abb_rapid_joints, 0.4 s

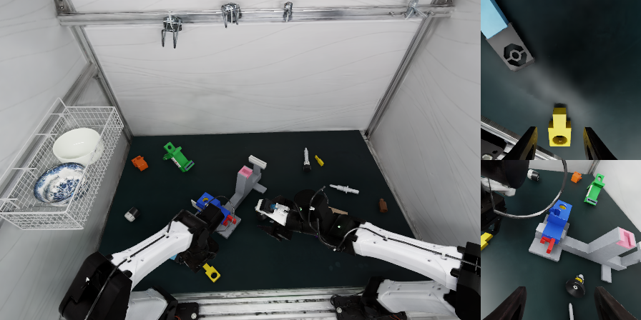R joints 49 70 42 -3 -7 -23, 233 -5 172, 46 71 -53, 89 -36 27, 69. L joints -37 73 41 -57 0 -79, 148 196 47, -1 0 -100, 68 -73 0, 49. Camera -129 82 875, 64 -2 -77, -4 -100 -1
T_ROB_R: MoveAbsJ [48.5,69.9,41.9,-3.5,-7.3,-23.0], vmax, fine, tool0;
T_ROB_R: g_MoveTo 68.5;
T_ROB_L: MoveAbsJ [-36.6,73.4,41.1,-57.5,0.3,-79.0], vmax, fine, tool0;
T_ROB_L: g_MoveTo 49.5;

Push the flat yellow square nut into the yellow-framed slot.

T_ROB_R: g_MoveTo 69.4;
T_ROB_L: MoveAbsJ [-35.8,74.8,37.4,-52.0,0.3,-78.7], vmax, fine, tool0;
T_ROB_L: g_MoveTo 49.7;
